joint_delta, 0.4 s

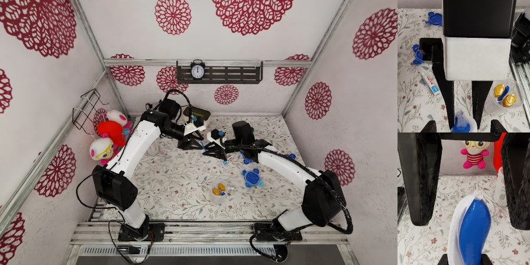R joints 30 88 66 -13 -52 -27, 278 19 261, 3 94 -35, 100 -3 0, 23. L joints -23 97 100 -69 53 57, 284 44 314, -7 -83 -55, -100 5 4, 45. Camera -130 53 879, 64 0 -77, 0 -100 0

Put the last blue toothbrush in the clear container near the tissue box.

R500500500500500500496 L500500499501497499495
